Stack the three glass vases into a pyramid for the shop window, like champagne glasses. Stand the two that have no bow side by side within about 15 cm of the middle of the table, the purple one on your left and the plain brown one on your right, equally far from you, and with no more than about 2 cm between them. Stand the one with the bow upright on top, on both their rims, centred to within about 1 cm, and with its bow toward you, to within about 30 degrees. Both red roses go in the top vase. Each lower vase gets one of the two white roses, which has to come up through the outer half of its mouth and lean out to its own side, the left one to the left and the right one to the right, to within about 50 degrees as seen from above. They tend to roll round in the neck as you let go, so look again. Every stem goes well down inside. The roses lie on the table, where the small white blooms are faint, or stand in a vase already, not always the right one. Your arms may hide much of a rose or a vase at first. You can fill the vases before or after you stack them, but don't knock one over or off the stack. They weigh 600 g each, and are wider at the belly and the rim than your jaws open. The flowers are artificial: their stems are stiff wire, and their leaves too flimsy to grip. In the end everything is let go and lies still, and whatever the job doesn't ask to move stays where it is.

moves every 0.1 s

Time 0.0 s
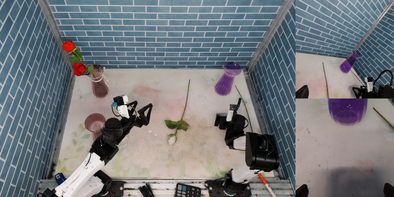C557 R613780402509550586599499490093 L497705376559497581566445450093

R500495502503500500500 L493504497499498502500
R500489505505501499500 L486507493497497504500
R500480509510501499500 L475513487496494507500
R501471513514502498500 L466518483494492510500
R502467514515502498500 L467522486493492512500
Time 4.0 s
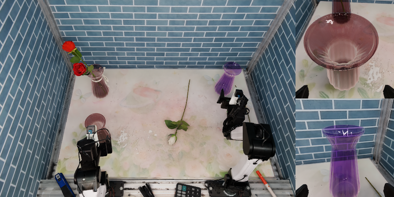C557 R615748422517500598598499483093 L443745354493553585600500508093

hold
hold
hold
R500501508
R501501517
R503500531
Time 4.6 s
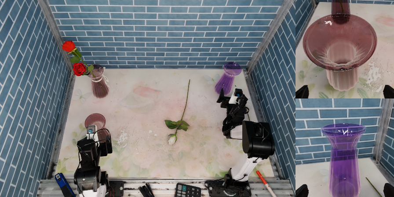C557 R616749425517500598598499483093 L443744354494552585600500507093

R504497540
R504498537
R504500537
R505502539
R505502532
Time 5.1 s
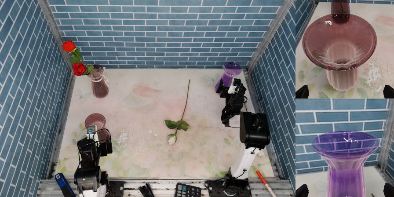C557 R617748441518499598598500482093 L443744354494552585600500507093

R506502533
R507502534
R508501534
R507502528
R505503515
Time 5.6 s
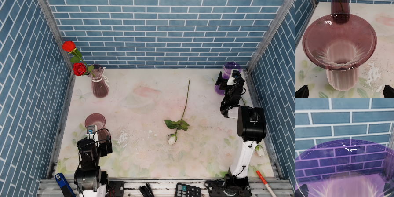C557 R619749453517499598598500483093 L443744354494552585600500507093

R504503508
R504502503
R504500503
R503499503500500500460
R503499502500500500460
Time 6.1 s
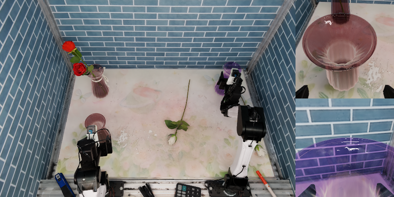C557 R619749454517500598598500483071 L443744354494552585600500507093

R503499502500500500479
R502499501500500500486
R501500501500500500486
R501500500500500500486
R501490500
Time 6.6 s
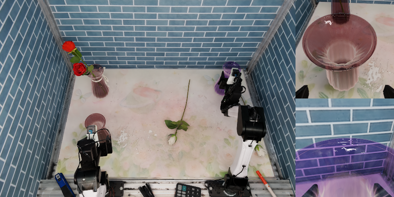C557 R619749455517500599599500483068 L443744354494552585600500507093

R501481500
R497467499499499500490
R493453497
R479450492500495500490
R467446489503493500490
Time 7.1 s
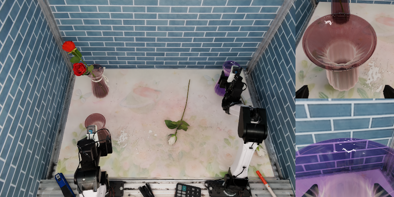C557 R618749455516511598599499484068 L443744354494552585600500507093

R456443488506490500490
R446442487510488500490
R457442488513490500490
R459441487515490500490
R460439486516491501490
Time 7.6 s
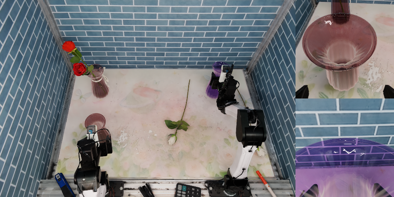C557 R603749453504518598600499496068 L443744354494552585600500507093

R470439486516494501490
R463438485517492501490
R458437485517490502490
R467437486518492502490
R462437485518491502490
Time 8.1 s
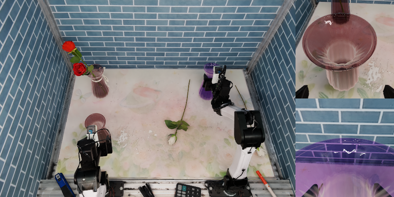C557 R591749451495519598600499505068 L443744354494552585600500507093

R473437487518494503490
R467436486518493503490
R460436484518491503490
R467436485518492504490
R462436484518491504490
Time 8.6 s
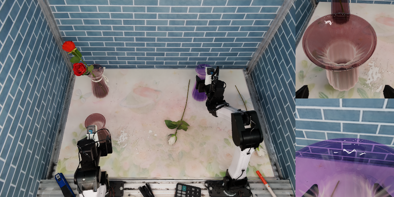C557 R579749449486520597599499515068 L443744354494552585600500507093

R475436487519494504490
R470435486519493505490
R462435484519491505490
R468435485519492505490
R461435484518491506490
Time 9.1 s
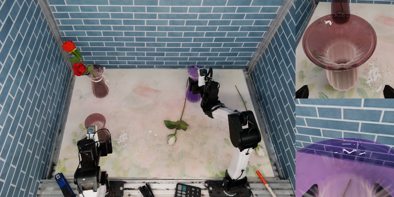C557 R568749446478520595597499523068 L443744354494552585600500507093

R474435486518494506490
R469435486518493506490
R463435484518491507490
R469435486518492507490
R462435485518491507490
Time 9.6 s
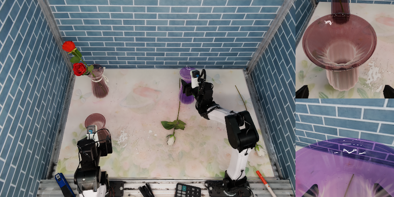C557 R557749443469520593595499532068 L443744354494552585600500507093

R473435489518493508490
R468435488518492508490
R461435487518491508490
R467435490518493508490
R460435489518491509490
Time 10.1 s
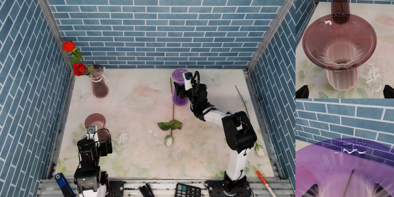C557 R546749440461521590592499540068 L443744354494552585600500507093

R472435493518493509490
R467436494518493510490
R461436493518492510490
R467436495518493510490
R461436492518492511490
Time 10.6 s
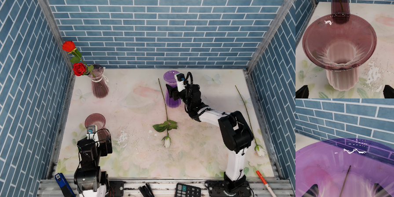C557 R535749437453521586587500548068 L443744354494552585600500507093

R473436495518494511490
R468437495518493511490
R461438493517492511490
R452438490517490511490
R460438490517491511490
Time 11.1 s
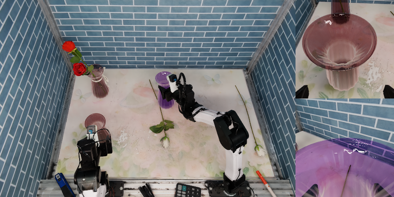C557 R523749435445520581583500556068 L443745354494553585600500507093

R473439492516494511490
R473441493516494511490
R466442494516493512490
R456444491516491512490
R462444489515492512490
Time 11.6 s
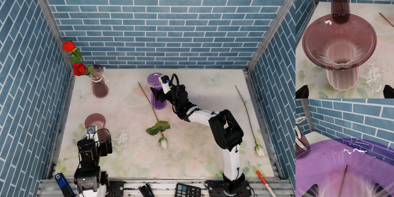C557 R512749433439519577578500563068 L443745354494553585600500507093

R463448487515491512490
R468452489515492512490
R470454493515494512490
R472456492514494512490
R474458491513494512490
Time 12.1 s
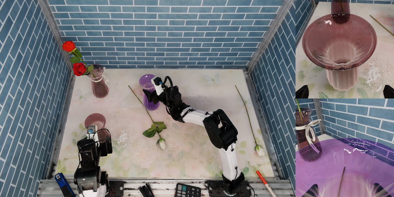C557 R502749430433516572573500568068 L443745354494553585600500507093

R479458491512495511490
R484462492512496511490
R487464493512497511490
R488467494512497511490
R488470493511497510490
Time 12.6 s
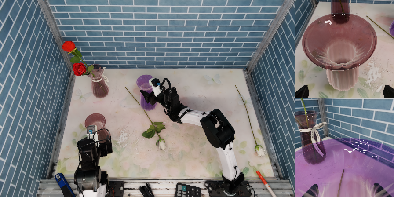C557 R499749430430511571571500570068 L443745354494553585600500507093

R489472493510497510490
R490474493510497509490
R491474493509498508490
R491473493508498508490
R492473493507498507490
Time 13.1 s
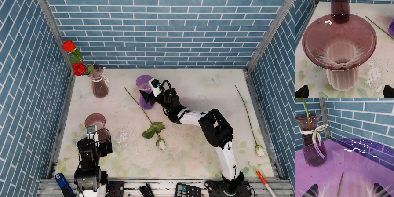C557 R498749430430508571571500571068 L443745354494553585600500507093

R492473493507498507490
R492473493507498507490
R493473493507498507490
R493473494507498507490
R495474495507499507490
R498474498507499507490
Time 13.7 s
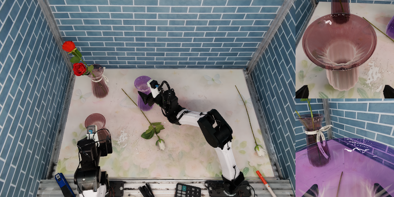C557 R495749428428508569569500572068 L443745354494553585600500507093

R501475500507500506490
R503475502507501506490
R504475502507501505490
R504477502507501505490
R504480502505501504490
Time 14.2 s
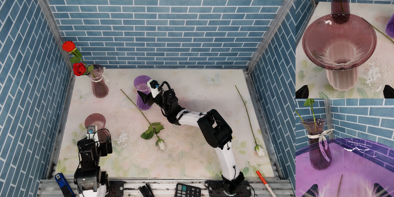C557 R495747428427504569569501573068 L443745354494553585600500507093

R503483502504501503490
R503485502504501502490
R502486501503501502490
R502486501503501502490
R501486500503500502490
R501486500503500502490
R501486500503500502490
R500487499503500502490
R500487499503500502490
R500487499503500502490
R501487500503500502490
R501488500503500502490
R500488500503500502490
R500490500503500502490
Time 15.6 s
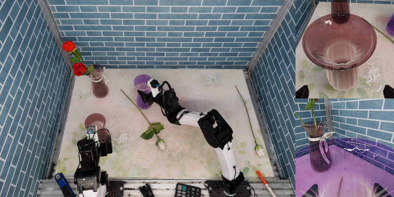C557 R495745427427503569569500573068 L443745354494553585600500507093

R500493500
R500495500
R499495500
R499495500
R500496500
R500496500
R500496500
R500496500
R500496500
R500496501
R500496500
R500496500
R500496500
R501496501
R509495499500501501490 L499502503501498500500
R516493497499502500490 L498504506503496500500
R529491493499504499490 L494508515508496501500
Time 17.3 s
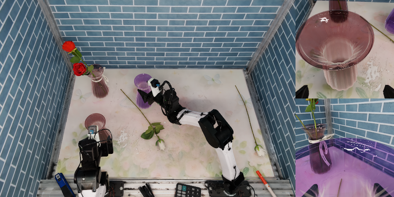C557 R496743427428501569569500572068 L444747354495553585600500506093

R542491489498506498490 L489509523515495502500
R541497490497506498490 L487504524517495502500
R542503491497507498490 L491496527520498502500
R543510491496507498490 L495487530523500503500
R542516489496507498490 L497485531523501504500
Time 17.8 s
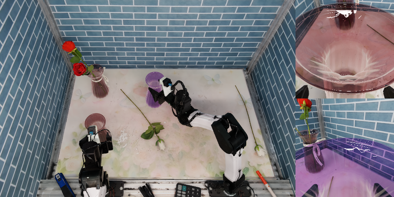C557 R512736424433501574574500567068 L441755362490541591599499512093

R542521490498507500490 L498483530524502504500
R542521491501507502490 L497478530525501504500
R531525492501505503490 L498478525522501504500
R520526493501503502490 L498477520519501504500
R509523494 L498476513515501504500
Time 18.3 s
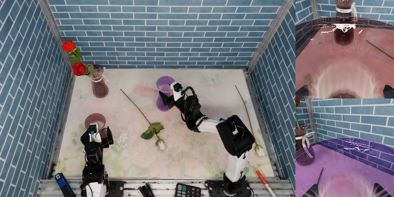C557 R524741421438500579579499562068 L440755371490523597599498511093

R505523495 L499478508512501503500
R503529496 L500483504508501503500
R502539497496501499490 L500489503505500502500
R502547498494501498490 L500494502504500502460
R502552498493501497490 L499495502503500502460
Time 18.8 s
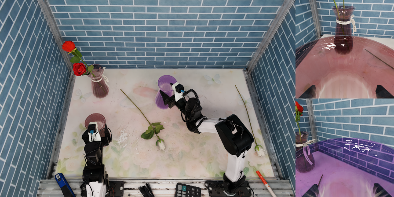C557 R525738421439492579579498562068 L440751372489516598599498511071

R502550498492501497490 L499497501502500502478
R502544498493501497490 L500497501501501502485
R502538498493501497527 L501497501501501502485
R502536497494501498527 L501497501501501501484
R502540498492501497519 L500497500
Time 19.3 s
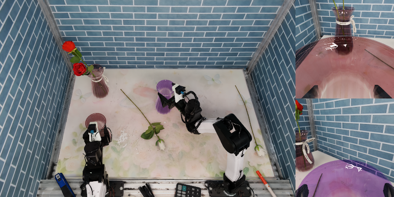C557 R525740421439491579579498561093 L440750372490515598599499510068

R501541498491500497500 L500497500
R501539498491500496500 L499498500
R500538499491500495500 L499498500
R500538499489500495500 L499489500
R499538500489500494500 L499481500
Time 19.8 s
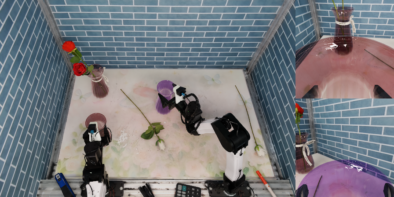C557 R526741420439488579579499561093 L440750372490515598600499510068

R499536500489500494500 L499467500
R499529501491500494500 L499453500
R503522495492500495500 L499440499504499500490
R507516489494500496500 L500427499508499500490
R516511478495500497500 L500421500513499500490
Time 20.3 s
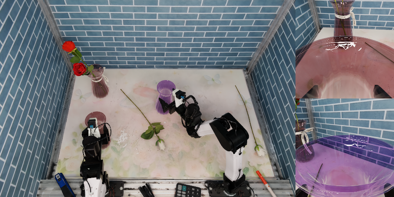C557 R527752418439498579579501561093 L440746372491528596600501510068

R513500483 L499428501515499501490
R516485481 L499434500515499500490
R512477488504500502500 L499445500514499500490
R516479483504500502500 L500449500514499500490
R515480484505499502500 L500449500515499500490
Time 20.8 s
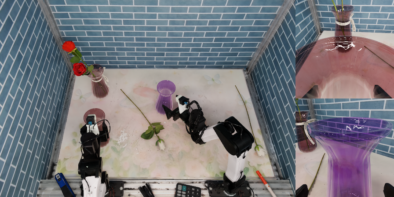C557 R532754410439503579579501561093 L440741372491528595600501509068

R515481483505499502500 L500448500516499500490
R514480486505499503500 L499447500517499500490
R512479489505499503500 L499446500517499500490
R508479492505499503500 L499449500516499500490
R507480494505499502500 L500458501514499500490
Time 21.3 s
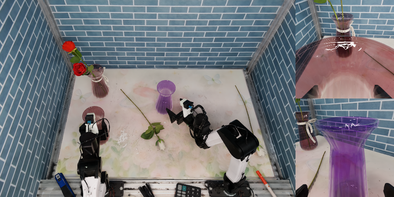C557 R536754405440502580580501560093 L440734372490523597600501510068

R506482493504499502500 L500472501510499500490
R507483492504499502500 L499485501507499499490
R508483492504499502500 L500493501504500499490
R508483493504499502500 L500497501
R506483496504499502500
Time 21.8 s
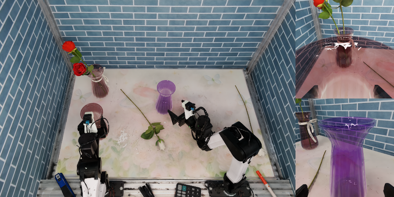C557 R538753402440502580580501560093 L440727372490514598599500510068

R504483498504499502500
R502484499504499502500 L500503500
R502485499504499502500 L500503500
R502485499504499502500 L500503500
R502485499504499502500 L500503500
R502487499503499501500 L500503500
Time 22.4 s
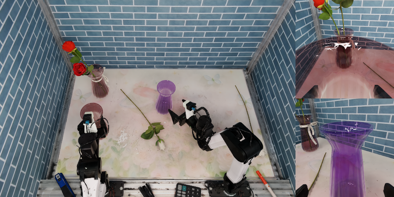C557 R539751402439500580580501561093 L440727372490514598599500510068

R501491499 L500503500
R500497499 L501503500
R499502500 L501503500
R500504500 L500503500
R500504501 L500503500
R500504501 L500503500
R500504501 L500503500
R500503501 L500503500
R500503501 L500503500
R500503501 L500503500
R500503501 L500503500
R506504501496501499500 L506503502499501500490
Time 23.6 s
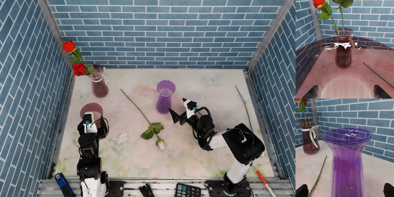C557 R539749402439498579579501561093 L440727372490514599599500510068

R513505501493501499500 L511502504499503500490
R526505502487503498500 L523500507499505500490
R535504500483503499500 L530500510499507500490
R540507499479504499500 L535497512500507500490
R540515498475504498500 L535493512501505499490
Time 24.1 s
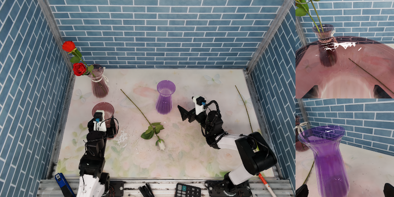C557 R553747404445509583584507555093 L454730375505518598600501495068

R527522496476502498500 L522489510
R524522495477501498492 L522486510504499499490
R524517496478502498492 L523482510505498499490
R524509497481502499495 L524480510506498499490
R528503499482504499493 L531477510506499497490
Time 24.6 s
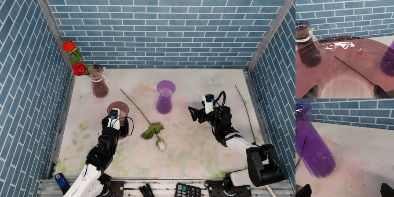C557 R566753403452532581588517545084 L469734378514522596599503485068

R527504497482503499493 L530474511507498496490
R527506496481503499500 L531472512507497496490
R528506495481503498492 L533471512507497495490
R527506494481503497492 L533472512507496495490
R527504493482503497500 L533473512506496495490
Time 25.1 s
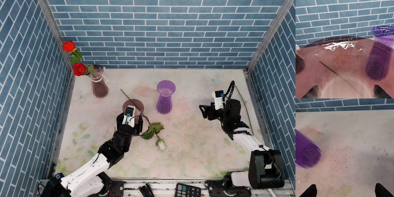C557 R580755404460550577592524532072 L486733381520521596598504479068

R528504492482503497493 L534475512506495496490
R529505491482503496493 L534477512505495496490
R528507491482502496500 L535479511504495496490
R528510491481502496492 L535481511504495496490
R528514490479502496493 L535482511504494497490
